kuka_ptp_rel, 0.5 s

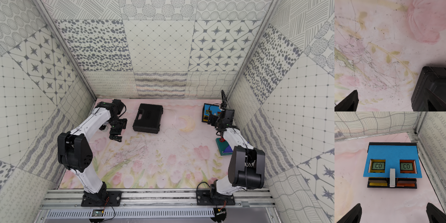R joints -10 88 55 -6 1 1, 428 -385 137, 75 -16 -64, -21 -98 0, 92. L joints -11 104 89 -75 2 -96, 326 235 122, -3 -6 -100, 100 -8 -2, 92. Camera -106 -40 878, 63 -1 -78, -1 -100 1

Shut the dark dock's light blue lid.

END
